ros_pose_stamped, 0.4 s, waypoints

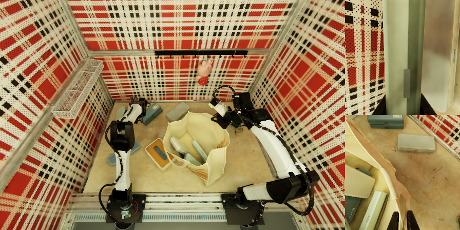R 344 -164 293, 50 48 -72, 75 -66 8, 9. L 468 396 113, 11 79 -60, 15 -61 -78, 29. Camera -118 57 886, 63 0 -77, 0 -100 -1
right_pose: {position: {x: 0.3437, y: -0.1639, z: 0.2931}, orientation: {x: -0.841, y: -0.393, z: -0.352, w: 0.120}}
right_gripper: {position: 0.0088}
left_pose: {position: {x: 0.4682, y: 0.3958, z: 0.1126}, orientation: {x: -0.893, y: -0.043, z: -0.082, w: 0.440}}
left_gripper: {position: 0.0291}

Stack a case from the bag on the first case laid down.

right_pose: {position: {x: 0.3436, y: -0.1647, z: 0.2929}, orientation: {x: -0.841, y: -0.391, z: -0.353, w: 0.121}}
right_gripper: {position: 0.0000}
left_pose: {position: {x: 0.4713, y: 0.4087, z: 0.1050}, orientation: {x: -0.878, y: -0.043, z: -0.062, w: 0.472}}
left_gripper: {position: 0.0000}
